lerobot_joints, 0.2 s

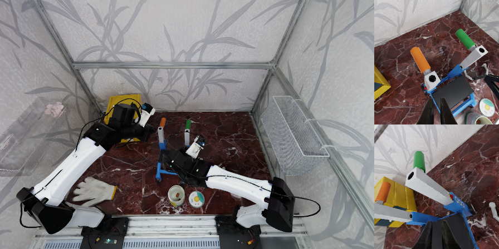R joints 62 78 61 -28 51 77, 281 -64 241, 89 1 -45, -27 -78 -56, 14. L joints -29 81 88 -48 10 -1, 332 83 319, 55 -51 -65, -59 -80 12, 9. Camera -119 -61 903, 63 -1 -77, -1 -100 1
{"right_j1.pos": 62.2, "right_j2.pos": 78.4, "right_j3.pos": 60.6, "right_j4.pos": -28.2, "right_j5.pos": 51.1, "right_j6.pos": 77.2, "right_grip.pos": 16, "left_j1.pos": -29.2, "left_j2.pos": 81.3, "left_j3.pos": 88.0, "left_j4.pos": -48.0, "left_j5.pos": 9.8, "left_j6.pos": -1.0, "left_grip.pos": 10}

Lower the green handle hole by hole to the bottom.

{"right_j1.pos": 57.6, "right_j2.pos": 70.2, "right_j3.pos": 50.1, "right_j4.pos": -17.3, "right_j5.pos": 44.9, "right_j6.pos": 84.0, "right_grip.pos": 9, "left_j1.pos": -33.5, "left_j2.pos": 86.9, "left_j3.pos": 95.8, "left_j4.pos": -54.5, "left_j5.pos": 7.6, "left_j6.pos": 1.8, "left_grip.pos": 9}
